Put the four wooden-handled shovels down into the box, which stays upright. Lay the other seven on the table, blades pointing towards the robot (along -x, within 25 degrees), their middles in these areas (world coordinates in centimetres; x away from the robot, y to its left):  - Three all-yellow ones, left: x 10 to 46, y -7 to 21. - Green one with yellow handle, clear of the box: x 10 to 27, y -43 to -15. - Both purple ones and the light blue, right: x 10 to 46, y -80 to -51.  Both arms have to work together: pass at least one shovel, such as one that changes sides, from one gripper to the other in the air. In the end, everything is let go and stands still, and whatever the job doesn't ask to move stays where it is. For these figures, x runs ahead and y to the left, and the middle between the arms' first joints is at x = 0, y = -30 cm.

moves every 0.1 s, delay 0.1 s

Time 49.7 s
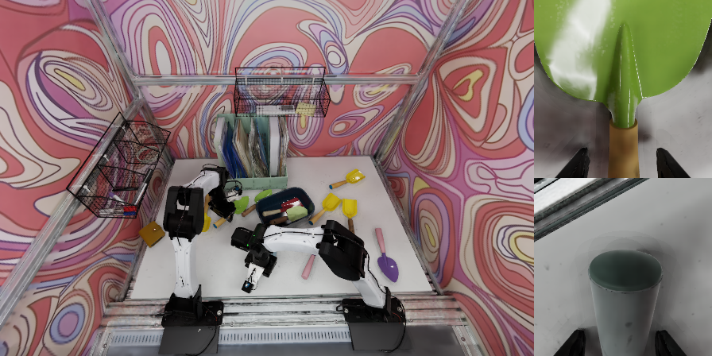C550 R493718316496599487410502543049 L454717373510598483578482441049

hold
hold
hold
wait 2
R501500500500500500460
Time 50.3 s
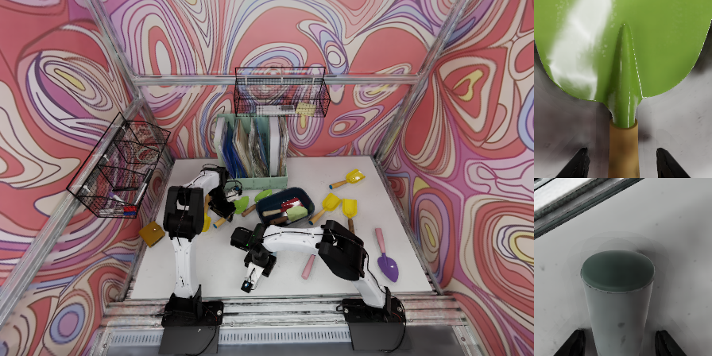C550 R493718317496599488410501543049 L454717373510598483579482441049

R501500500500500500460
R503500499500500499469
R504500498500500499480
R504500498500500499480
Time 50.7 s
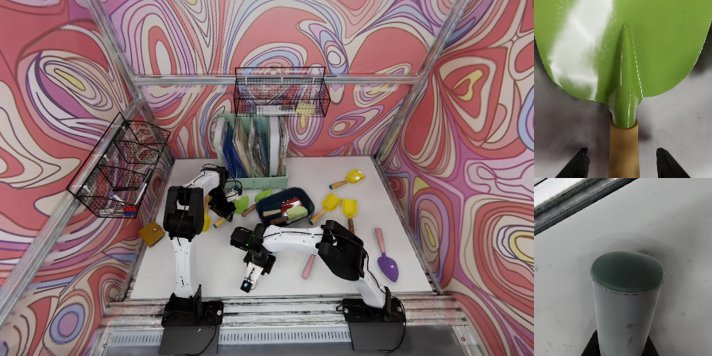C550 R492718317494599488410500543021 L454717373510598483579482441049

R504500499500500499480
R502492499
R501483500
R500461500 L500499500500500499460
R496439502 L500499500500500499460
R509427518501515501490 L501499500500500499471
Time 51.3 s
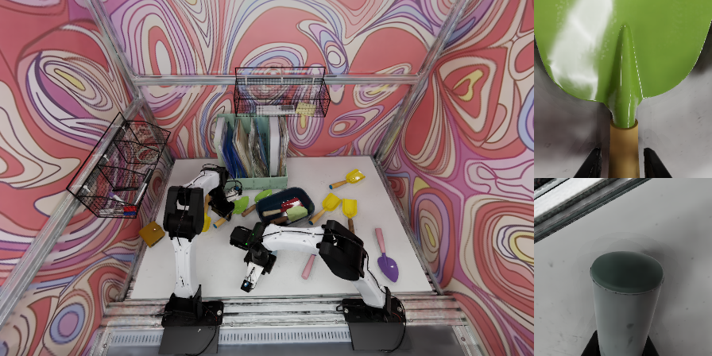C550 R492714317497599487410503543021 L454717373510598483579482441026

R529425530502529499490 L502499500500500500480
R557440543501547497490 L501499500500500500480
R569451555503560498490 L500499500500500500480
R576468553504568498490 L500492501
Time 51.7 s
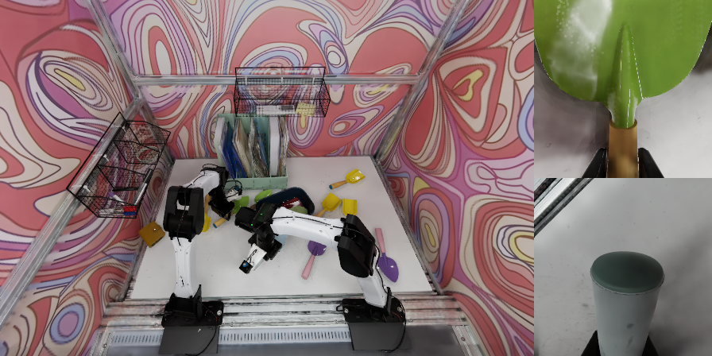C550 R500698327494599489426503567021 L454717373510598483579482441022

R576480546503570498490 L501485502
R573489538504571500490 L502466502500501500490
R570493535506572502490 L503451500499503500490
R570496529509572503490 L518439490500517500490
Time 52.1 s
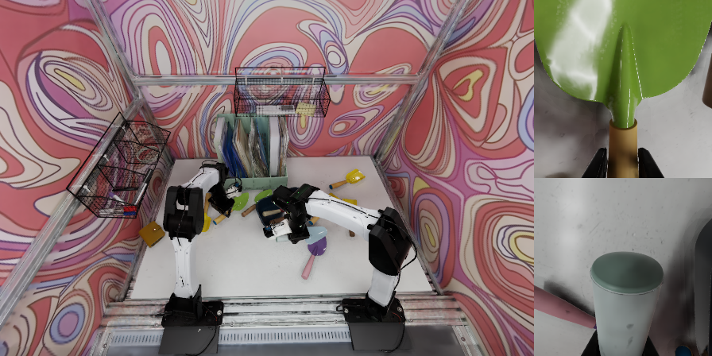C550 R528695340496600493489507599021 L454711376510598485579483441022

R568498526510572503490 L534433479501532500490
R566503520511572504490 L549442464501549501490
R565508516511573504490 L555451457502559502490
R561515510512570504490 L552465454503564503490
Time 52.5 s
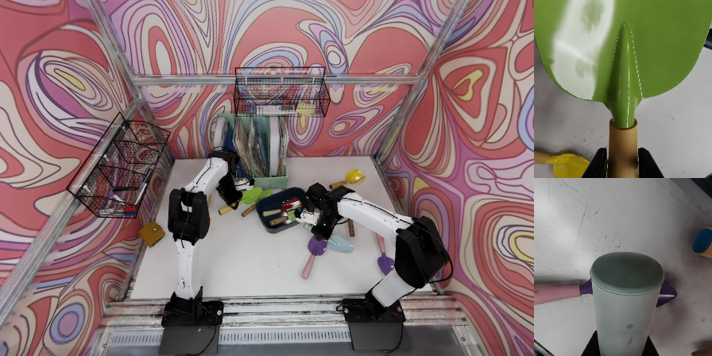C550 R553699344496600499559503581021 L467694373507599487556485419022

R558520507512568503490 L547474456503566503490
R544524507513555503490 L543480458504567503490
R532525510513545503490 L541483459505568503490
R516521515513529503490 L539485458505568502490
